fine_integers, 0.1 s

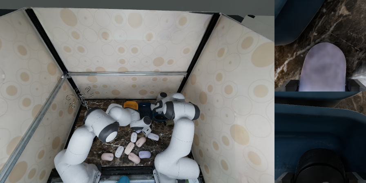R 617 -348 36, 15 -1 -99, 99 -5 15, 59. L 367 -127 29, 18 14 -97, -76 -61 -23, 58. Camera -91 -49 1128, 66 -4 -75, -3 -100 3
61726,-34795,3590,21924,20925,1537,5890,36671,-12696,2919,-26411,12760,-1513,5766

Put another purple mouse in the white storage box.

61416,-34793,3703,21974,20967,1454,7390,36479,-12432,3095,-26438,12781,-1421,1664
